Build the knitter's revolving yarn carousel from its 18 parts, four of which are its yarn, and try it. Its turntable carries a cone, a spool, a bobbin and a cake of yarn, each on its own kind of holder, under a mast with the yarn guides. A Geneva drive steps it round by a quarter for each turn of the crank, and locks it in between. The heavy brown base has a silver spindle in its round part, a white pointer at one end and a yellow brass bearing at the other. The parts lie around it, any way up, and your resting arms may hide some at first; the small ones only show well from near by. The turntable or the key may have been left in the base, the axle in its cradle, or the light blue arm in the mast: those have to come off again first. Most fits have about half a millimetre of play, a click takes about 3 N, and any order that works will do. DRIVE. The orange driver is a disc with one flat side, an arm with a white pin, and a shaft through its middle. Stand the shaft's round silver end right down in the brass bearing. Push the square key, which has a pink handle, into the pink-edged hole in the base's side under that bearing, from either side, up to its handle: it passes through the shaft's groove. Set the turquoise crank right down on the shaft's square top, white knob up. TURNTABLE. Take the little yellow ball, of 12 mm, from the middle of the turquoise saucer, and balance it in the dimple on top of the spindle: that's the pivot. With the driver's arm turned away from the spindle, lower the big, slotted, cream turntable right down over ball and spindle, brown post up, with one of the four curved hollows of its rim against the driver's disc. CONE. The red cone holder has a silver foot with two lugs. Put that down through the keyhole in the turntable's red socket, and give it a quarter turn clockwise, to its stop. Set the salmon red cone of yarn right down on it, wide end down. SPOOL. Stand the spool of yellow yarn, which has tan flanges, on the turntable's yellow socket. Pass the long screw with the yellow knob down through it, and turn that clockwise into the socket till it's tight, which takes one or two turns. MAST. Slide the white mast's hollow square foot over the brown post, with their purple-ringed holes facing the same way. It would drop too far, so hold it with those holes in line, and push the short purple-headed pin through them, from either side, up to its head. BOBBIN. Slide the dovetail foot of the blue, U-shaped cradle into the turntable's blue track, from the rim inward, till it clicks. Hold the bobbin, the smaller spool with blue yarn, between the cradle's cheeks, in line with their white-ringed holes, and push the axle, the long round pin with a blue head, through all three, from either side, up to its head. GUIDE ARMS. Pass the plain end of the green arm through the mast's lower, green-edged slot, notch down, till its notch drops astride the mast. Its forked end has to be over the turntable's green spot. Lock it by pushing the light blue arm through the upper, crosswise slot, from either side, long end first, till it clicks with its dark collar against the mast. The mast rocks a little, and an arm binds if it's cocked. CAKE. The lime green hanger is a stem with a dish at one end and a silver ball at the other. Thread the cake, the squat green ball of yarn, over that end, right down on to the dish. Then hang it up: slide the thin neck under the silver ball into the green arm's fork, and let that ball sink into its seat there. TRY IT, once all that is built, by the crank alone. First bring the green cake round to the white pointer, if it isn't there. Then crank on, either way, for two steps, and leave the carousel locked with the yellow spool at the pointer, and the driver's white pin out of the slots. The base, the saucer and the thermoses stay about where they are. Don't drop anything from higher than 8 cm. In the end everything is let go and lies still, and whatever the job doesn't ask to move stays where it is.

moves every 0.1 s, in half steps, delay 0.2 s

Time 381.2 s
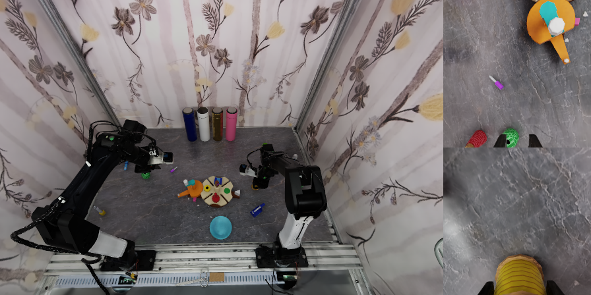C550 R539709365478597507531500595039 L427660356530590531500533406018

R439416537517510513490 L555520460493498461500
R431418538519510516490 L557524465491498461500
R443428533517508513490 L547520472493498469500
R437424531517508517490 L545522470490500471500
